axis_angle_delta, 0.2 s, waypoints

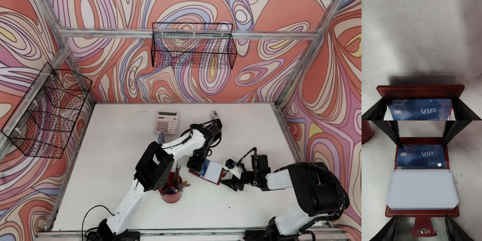R 266 -162 13, 33 73 -60, 91 -42 0, 61. L 322 -34 28, 1 4 -100, 91 -42 -1, 85. Camera -115 59 891, 63 -2 -77, -1 -100 1

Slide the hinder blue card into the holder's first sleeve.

right position: 0.0 0.0 0.0; rotation: -0.50 0.42 0.75 0.3; gripper: 6.0
left position: 0.1 -0.2 0.1; rotation: -0.86 -0.20 0.47 0.6; gripper: 8.1
